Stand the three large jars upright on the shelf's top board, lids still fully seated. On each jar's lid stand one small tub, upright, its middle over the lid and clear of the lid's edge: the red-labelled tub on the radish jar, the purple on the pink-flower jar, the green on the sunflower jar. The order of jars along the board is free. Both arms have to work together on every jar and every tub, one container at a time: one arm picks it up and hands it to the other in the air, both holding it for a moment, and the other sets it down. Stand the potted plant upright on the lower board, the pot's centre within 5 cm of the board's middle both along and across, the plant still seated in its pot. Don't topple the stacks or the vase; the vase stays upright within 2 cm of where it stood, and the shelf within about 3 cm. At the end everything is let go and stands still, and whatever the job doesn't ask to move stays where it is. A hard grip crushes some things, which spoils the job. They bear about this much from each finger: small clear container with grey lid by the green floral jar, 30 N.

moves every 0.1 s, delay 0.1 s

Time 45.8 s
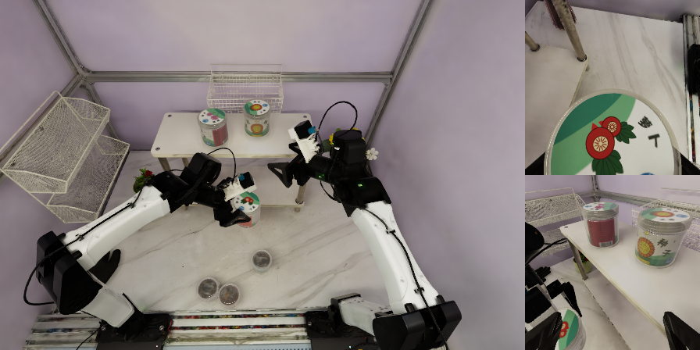C550 R516626365422528556559504581091 L493663349571569514521499402082

R486521471502475502500 L475463469500518496500
R485525469502474502500 L486473472500513496500
R487520472502478502500 L494482475499509496500
R487522471502477502500 L496483479499506496500
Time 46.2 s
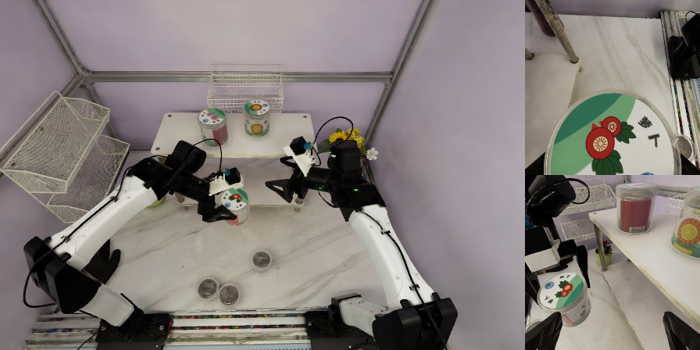C550 R513635358412528538541504591091 L487657345572569505508499400082

R487523470503476502500 L497481483500505495500
R488521472502478501500 L498480485501504495500
R484526471500478501500 L499481488501503495500
R480530471498478501500 L499484492502502496500
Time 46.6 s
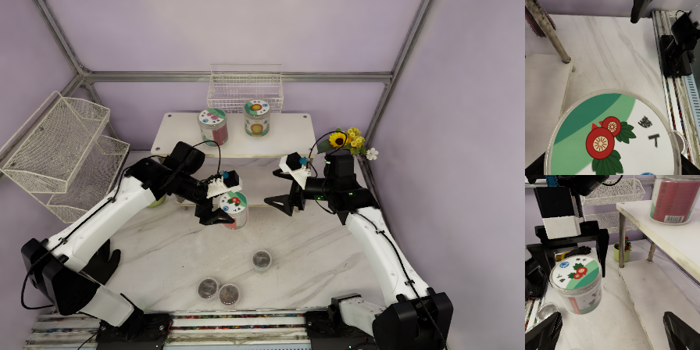C550 R510642351406527523524500597091 L486655342573568502505497400082

R478534471496478501500 L500492496
R471531476495482501500
R466525481496486501500 L500503502
R462520484498488502500 L500504502
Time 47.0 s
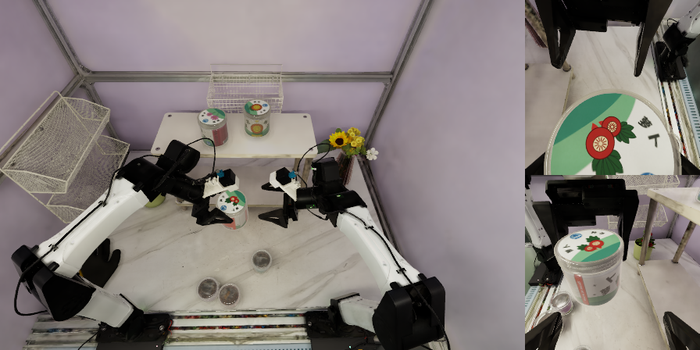C550 R503651344404528505506501600091 L486651340576565502503499400082

R471513492498493502500 L500504502
R475509500497498501500 L501503502
R477507503497500501500 L501503502
R476507503497500500500 L500503502
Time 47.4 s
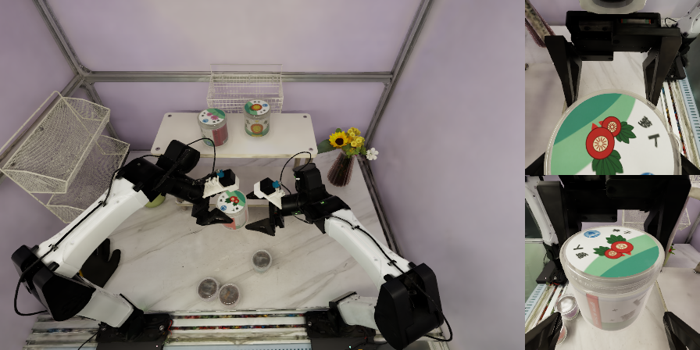C550 R494655340404527497497499600091 L486651340576565502503499400082

R479508502496501500500 L500503502
R483508503495501500500 L501503502
R486507502495501500500 L500503502
R488507502495501500500 L500503502
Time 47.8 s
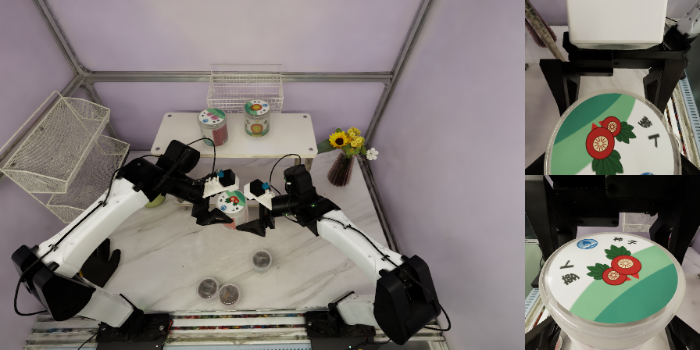C550 R488657340404527497497498600091 L486651340576565502503499400082

R488507501495500499500 L500503502
R489508501495500499500 L500502501
R488508501495500499500
R491506501496500500500
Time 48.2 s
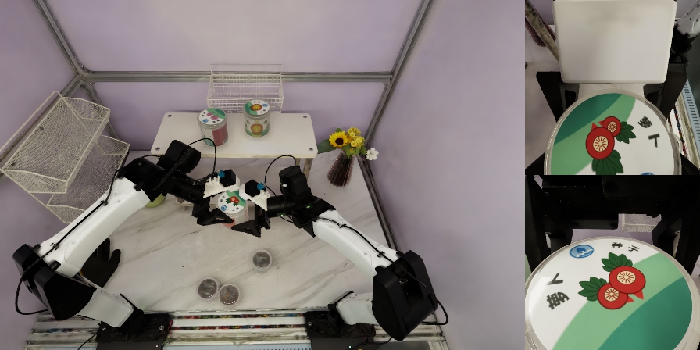C550 R485658340404527498497499600091 L486652340575566501503499400082

R493504501496500500500
R496504500496500500500
R497505500495500499500
R497506499495499499500
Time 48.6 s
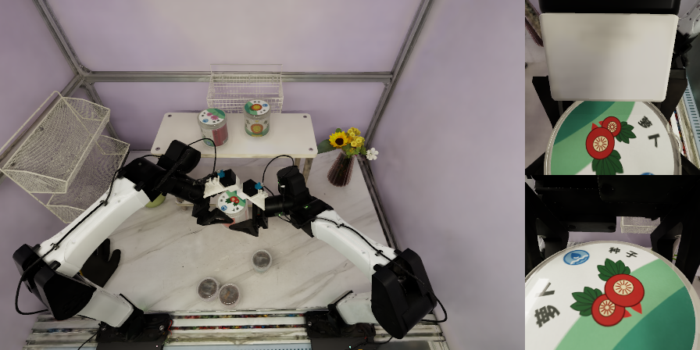C550 R484657340404526499498498600091 L486652340575566501503499400082

R497506499495499499500
R497505499496499499500
R498502498497499500500
hold
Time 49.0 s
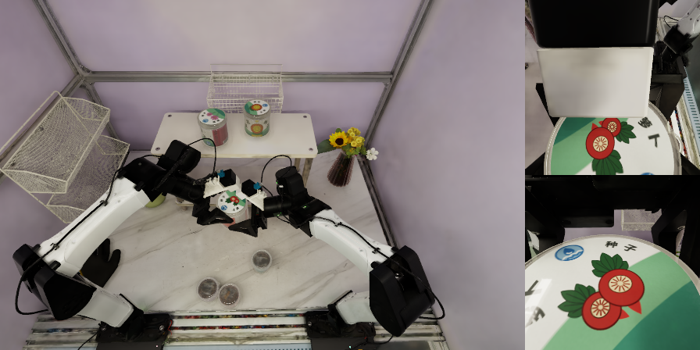C550 R483659341404527498498501600091 L486652341575566502503499400082

hold
hold
R500499499500499500495
R500499499500499500495
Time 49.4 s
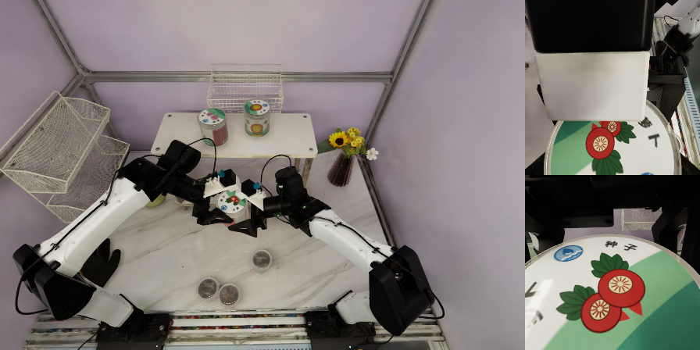C550 R483659340404527497498503600091 L486652341575566502503499400082

R500499499500499500492
R500499499500499500492
R500499500501500500492
R500500501501500500492
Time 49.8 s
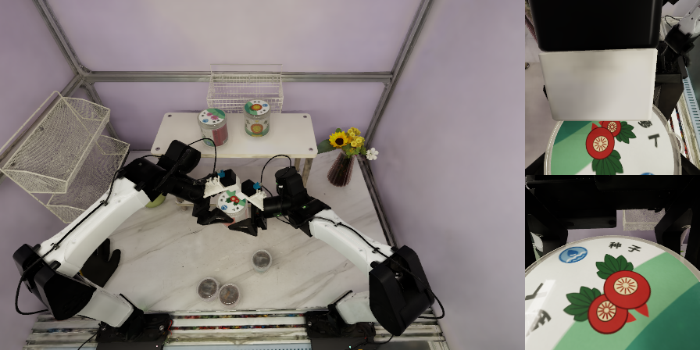C550 R483659340404527496497503600083 L486652341575566502503499400082

R500500501501500500495
R500500501500500500495
R500499501500500500506
hold
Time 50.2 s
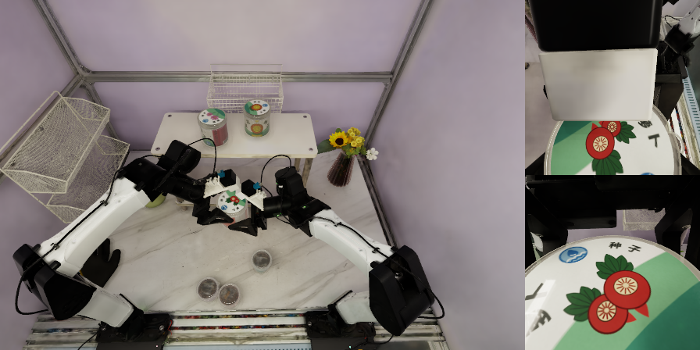C550 R483659340404527496497503600083 L486652341575566502503499400082

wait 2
R501499501 L499500499499500500514
L498500499499500500510
R510496501 L484497499499500500507
R518491501 L469495498
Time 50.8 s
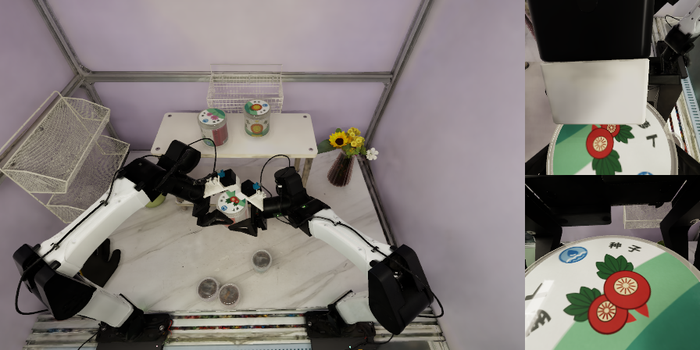C550 R483660340404528496497505600083 L486652341575566502503499400091

R520489500 L465493497
R526478503504505502500 L465496489
R530468504505509502500 L468501481500505499500
R530465505505510503500 L471506479500505499500
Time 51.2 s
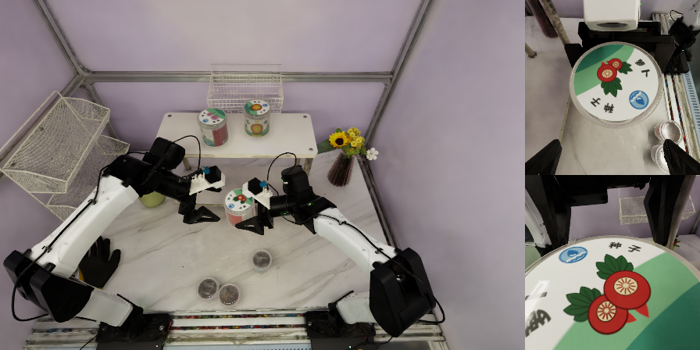C550 R489660342405530499501507600083 L475652342575566504506499400091

R531463509504513502500 L475513477499505499500
R531466512502516501500 L480517476500505499500
R529471513500517500500 L484517477500504498500
R531470514500519500500 L487519477500504498500
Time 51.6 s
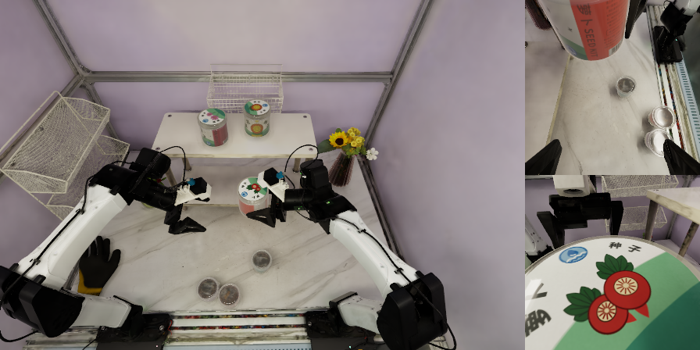C550 R500648346405528514516502599083 L467658335574567501504498400091

R532469515500520500500 L490520477501504498500
R531471515500520500500 L492520480501503498500
R532469516500521501500 L493520481502503498500
R532468516499521501500 L493519482503503497500
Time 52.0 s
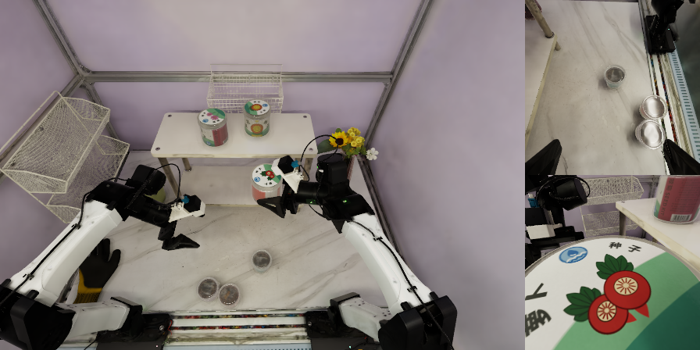C550 R507641350408528529531502595083 L464665329574567498501496400091

R531470516499520501500 L493518484502502497500
R533469516500521501500 L493518484502502497500
R534469515500522500500 L493518484502502497500
R533470514500521500500 L494518484502503498500
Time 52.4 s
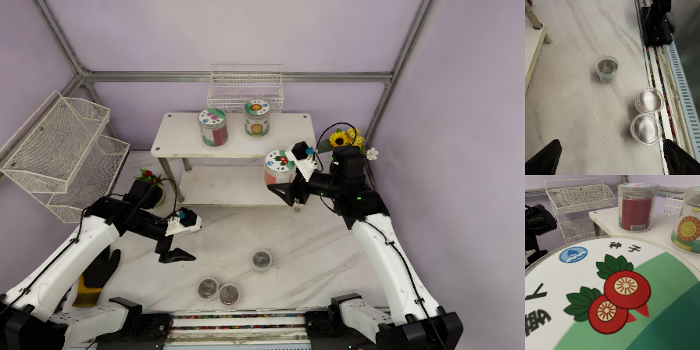C550 R516633356415528545548503588083 L461673323574567498500497400091

R534468514501521500500 L494517484502503498500
R535468515501522501500 L495517485502503498500
R534472515500521501500 L495517486501502498500
R533473520500523501500 L494518484501502498500
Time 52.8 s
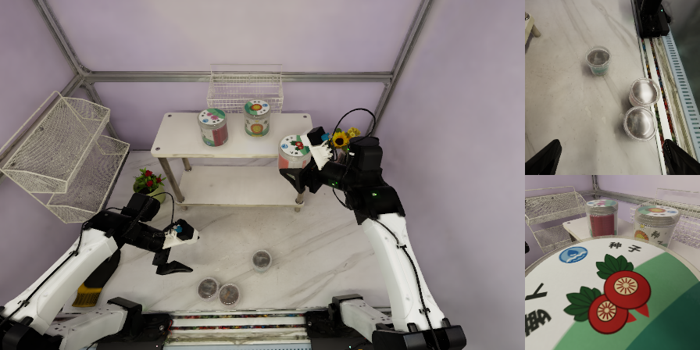C550 R525623361425528560563501577083 L459680318574567497498498400091

R533475526500524501500 L494518484501502498500
R528482525499521501500 L495514486501502498500
R522489533500522501500 L496513487500502497500
R517493540500523501500 L496513487500502497500
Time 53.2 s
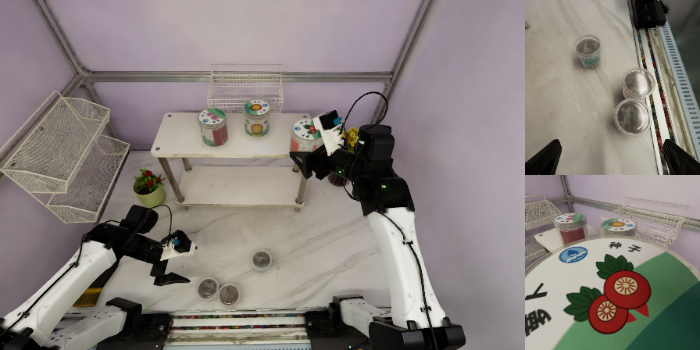C550 R532616367438529573576502565083 L457686313574567497497498400091

R513494541501522501500 L496513487
R507493544504522501500 L496512487
R505490545506522501500 L497510489
R502487547508522502500 L497511488
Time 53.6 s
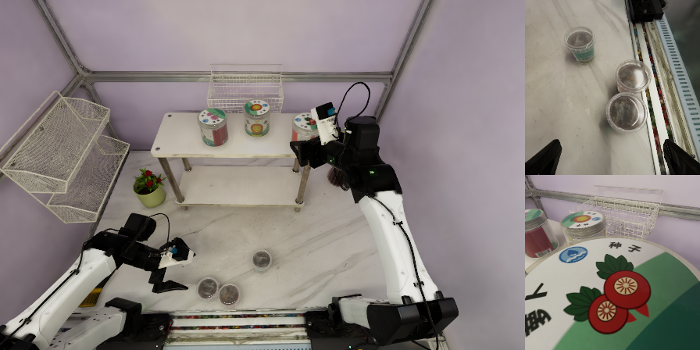C550 R533621379452535580586503550083 L455691310575566496496498400091

R505483538509518502500 L498507491
R506483538510518502500 L498506492500502498500
R505482539510518502500 L498506492
R502481543511518503500 L498507490
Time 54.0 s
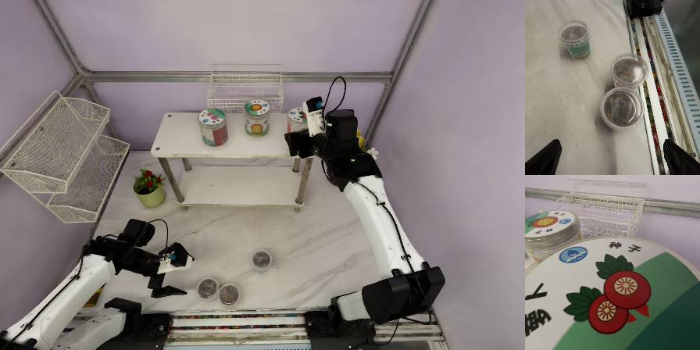C550 R531624391464537585592502538083 L454695308575566496496499400091

R502483536510516503500 L499505491
R504487530509513503500 L499503493
R505486524510511503500 L500502494
R504483522510509504500 L500502494
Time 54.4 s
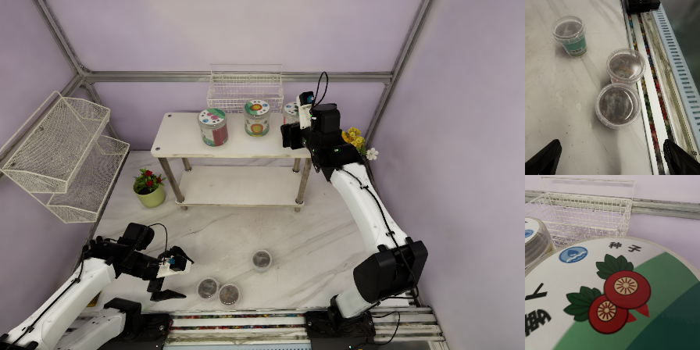C550 R530628401474538589596500528083 L453697306575566496495500400091

R502483520510507504500 L500501494
R501483517510506504500 L500500495
R501482514510505504500 L500500495
R501482513510505504500 L500500495498501498500
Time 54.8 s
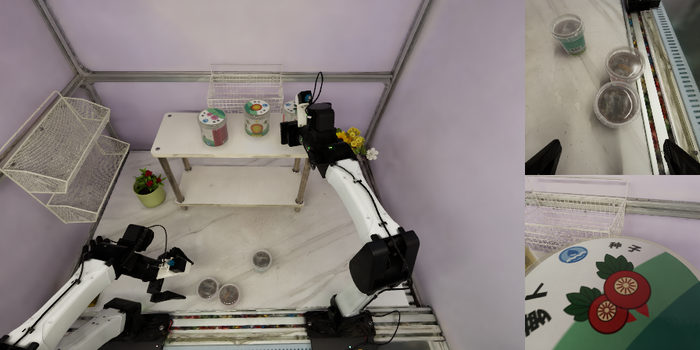C550 R530630406477537590597500525083 L453698306575566497495501400091

R501483512509505503500 L501500495498501498500
R501484512508505503500 L501500494497501498500
R500485512508505503500 L501500494497500498500
R501484510508504503500 L501500494497500498500
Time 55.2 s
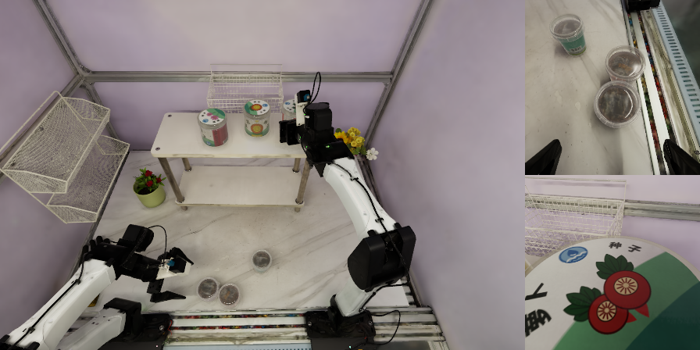C550 R529630409478535591597499523083 L453698306575566497494501400091

R502484507507504503500 L500499495497500498500
R502484505507504503500 L501499495
R502484505507504503500 L500499496
R502484504507504503500 L500499496
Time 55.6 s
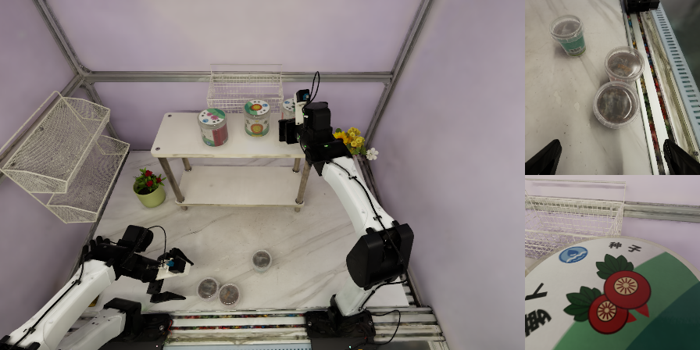C550 R529631410479535591597499523083 L453698305576565496495501400091

R502484504507503503500 L500500497
R502485504506503503500 L500500498
R502488503505502502500
R501492502503501501500
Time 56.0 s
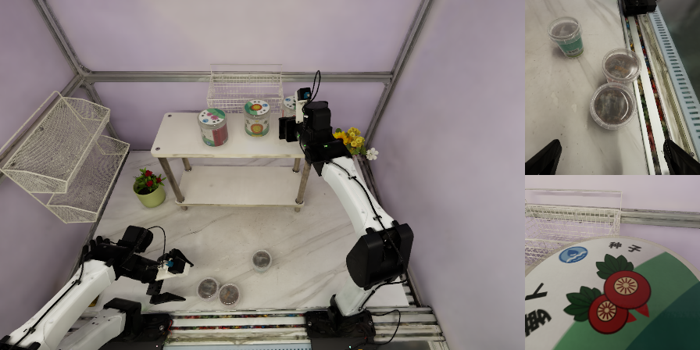C550 R530628411480531593598500521083 L453698304576565495494499400091

R500495500
R500497500
R500499499
hold
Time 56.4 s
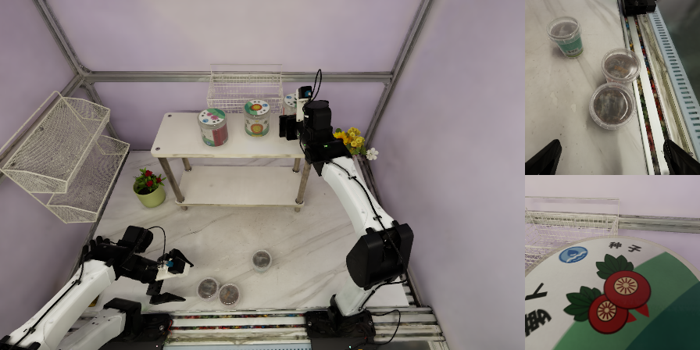C550 R530627411481529594598501520083 L453698304576565495494499400091

hold
hold
R500505499 L510512500501500502495
R500508499 L518521499502500503495
R499510499 L521525500502499504494
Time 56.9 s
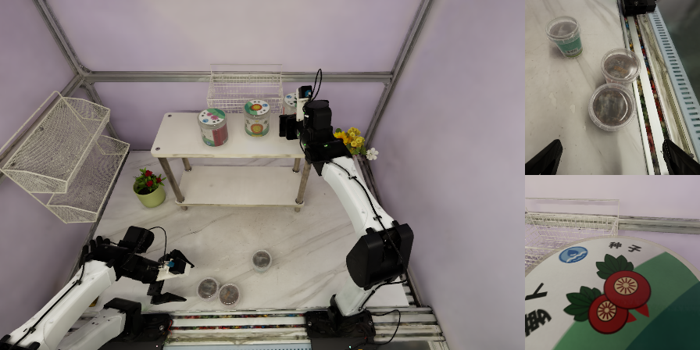C550 R530626411481528594598501520083 L455699303576565493492498400088

R499514499 L519520510504494503500
R500515498 L518514518505492502500
R500514498 L517511519505492501500
R500509497 L512507517505493500500
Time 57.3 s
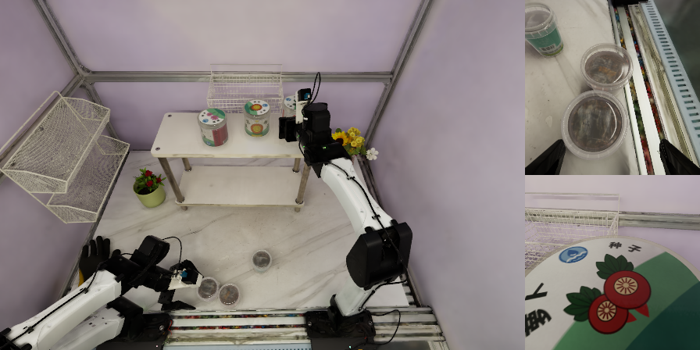C550 R530630412481529594598501520083 L460706300574566490490496401084

R500504497 L511505515505494500500
R500501497 L510505512504495500500
R500501496 L510505510503497500500
R500502496 L510505510503497500500
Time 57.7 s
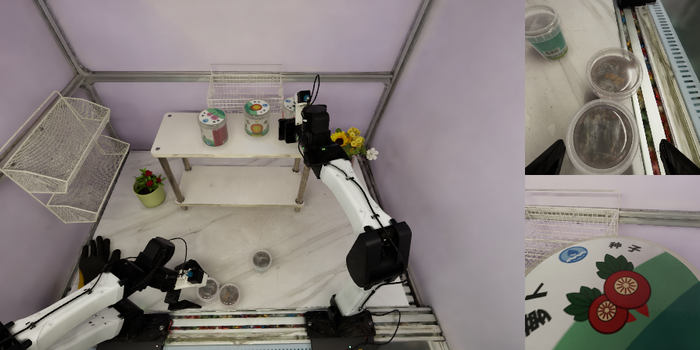C550 R530631412481529594598501520083 L464708301575565492492498400084

R501502496 L507503510503497500500
R501501496 L507502509504497500500
R501501496 L508503509504497499500
R501501496 L508502508504497499500
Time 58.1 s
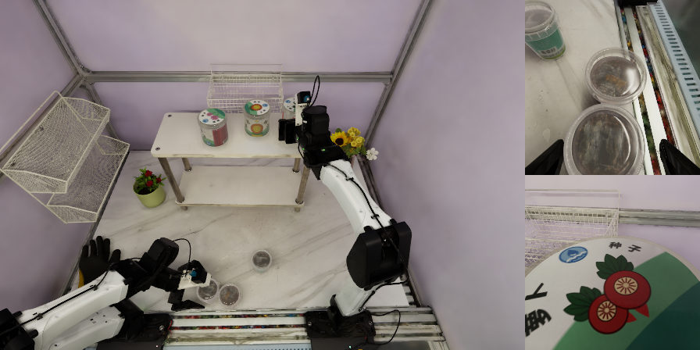C550 R530631412481528594598501520083 L466710301575565491492496400084

R500501497 L505502509504497500500
R500501499 L504500509504497500500
L503499509504497500500
L502500508504497501500
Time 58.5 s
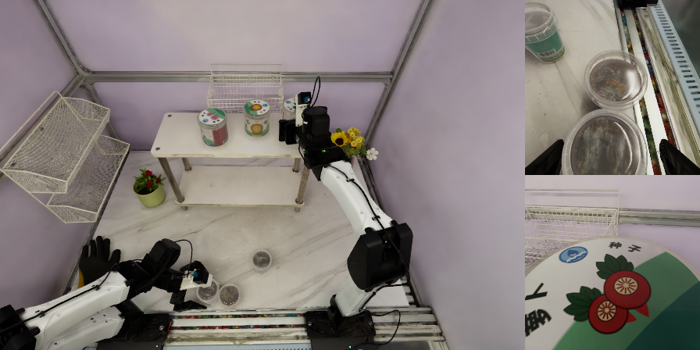C550 R530631411481528594598501520083 L467710301576565491492496400084

L501500508504498501500
L501500507503498501500
L501500505
L501500504
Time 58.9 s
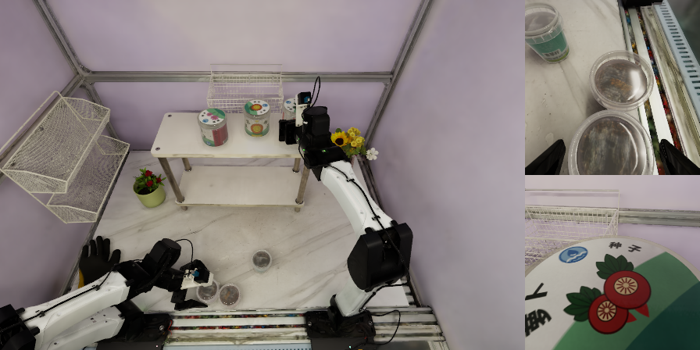C550 R530631411481528594598501520083 L467710302575565494494498400084

hold
hold
hold
hold
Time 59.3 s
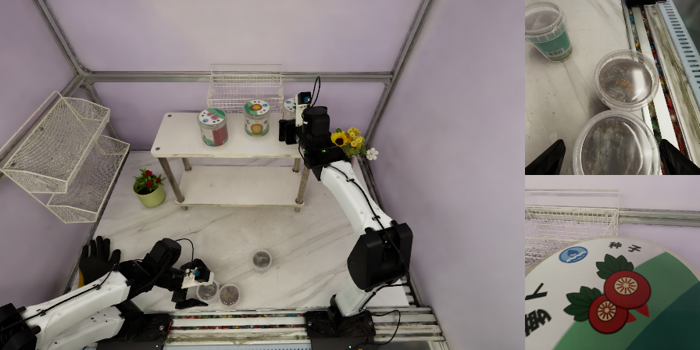C550 R530631411481528594598501520083 L467711303575566495495499400084

R500500500500500500514 L500499499500500499495
R500500499500500500510 L500499499500500499495
R500500500500500500507 L500499499500500499495
L500499499500501499495
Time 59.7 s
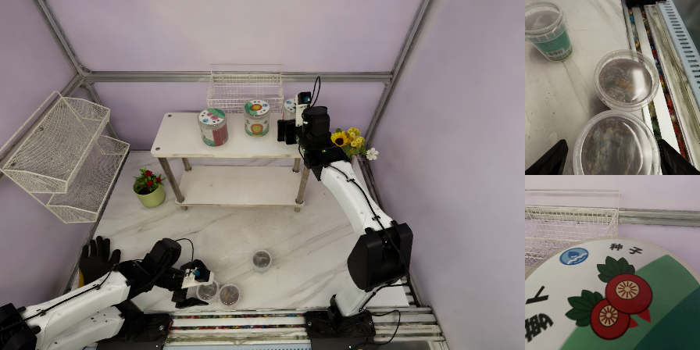C550 R530631411481528594598501520091 L467711303575566495495499400079

L500499499500501500495
L500499499500501500495
L500499499500501500495
L500499499500500500495
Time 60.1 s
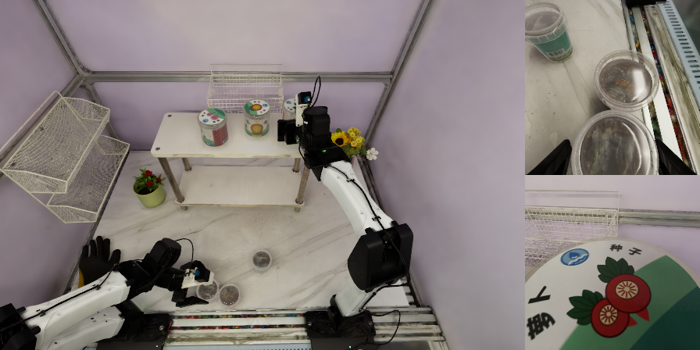C550 R530631411481528594598501520091 L467711303575566495495499400072

L500499499500500500495
L500499499500500500495
L500500499500500500495
L500500500500500500495
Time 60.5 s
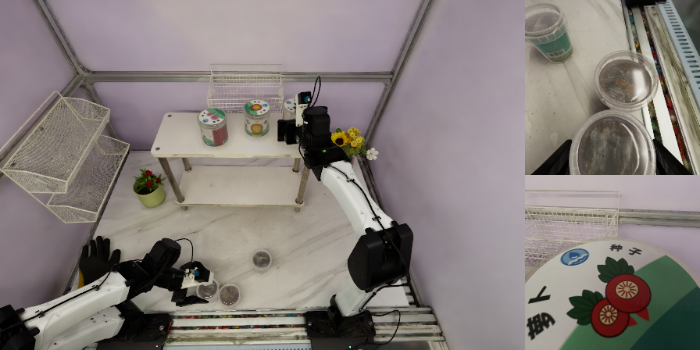C550 R530631411481528594598501520091 L467710303575566495495499400068

R503497486500499500500 L495487501500500500508
R505493472500497500500 L490474503
R507490459499496500500 L487461505
R506489467500496500500 L492467504
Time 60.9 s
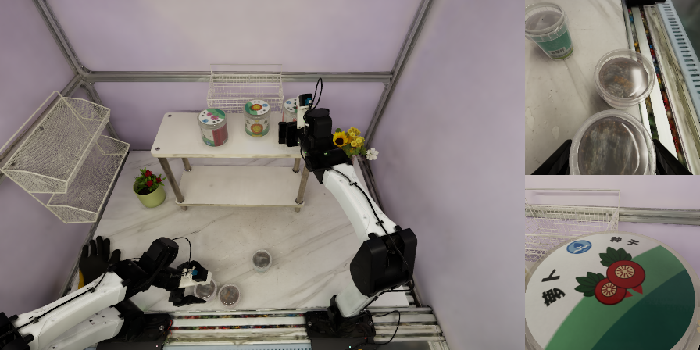C550 R531630406480529594598501521091 L465707304575566497496499400068

R506491468500493500500 L498471503498502499500
R505500468498489499500 L503473505496502500500
R505507462496485498500 L507464514
R506505472497489498500 L507469514
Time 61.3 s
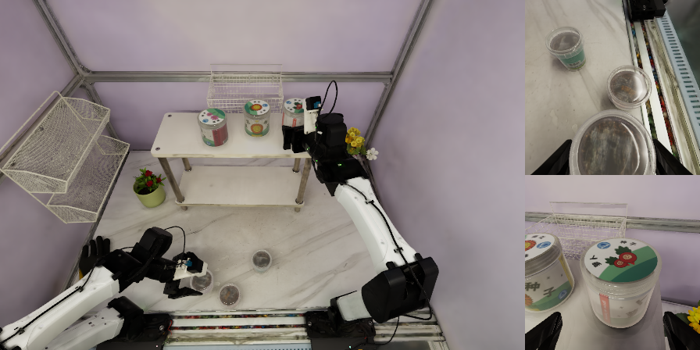C550 R532624395472526593596502528091 L464697307575566497496501400068

R502502470498487498500 L510472515
R498503468498484498500 L512473516498499499500
R499508464497483498500 L516465522
R495509464498481499500 L518461526
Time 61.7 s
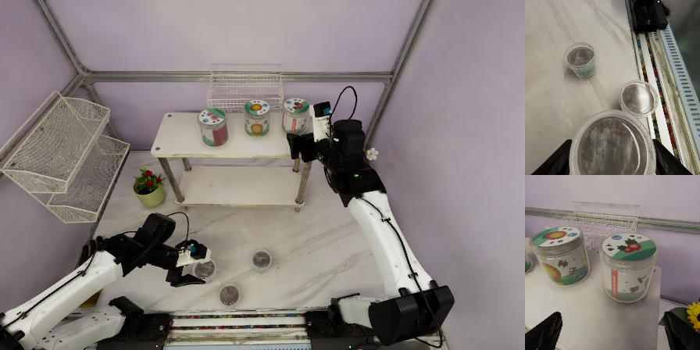C550 R534621384461525589592501540091 L467689312575566497496499400068

R489510467499480500500 L518462526499498499500
R485513471498479500500 L517466524
R483517476498479500500 L517467524498497500500
R481518478499479500500 L517467525498497501500
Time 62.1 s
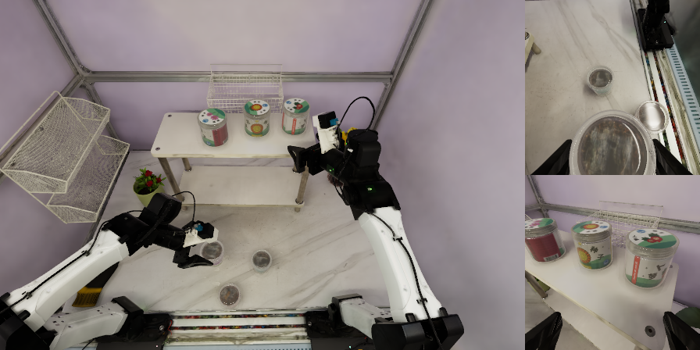C550 R532620374446524581583502555091 L473677321576565498497500400068

R480519480500480500500 L516467525499497501500
R479517480501480501500 L516467526499496501500
R479514481503480502500 L515468526499496501500
R480511482504481502500 L515470526498496502500
